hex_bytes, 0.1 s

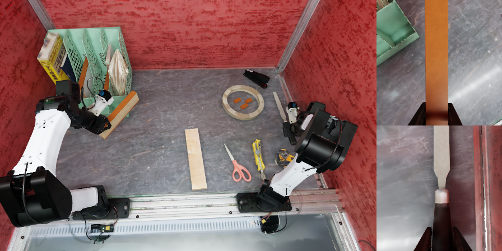R 473 816 494, 13 88 47, 99 -16 3, 22. L -305 668 423, 25 89 37, 87 -4 -50, 22. Camera 848, 1 85 53, 100 -1 0

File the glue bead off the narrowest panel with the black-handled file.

7FB8028128068057FAFFF7DD7788088607FE72CFFF
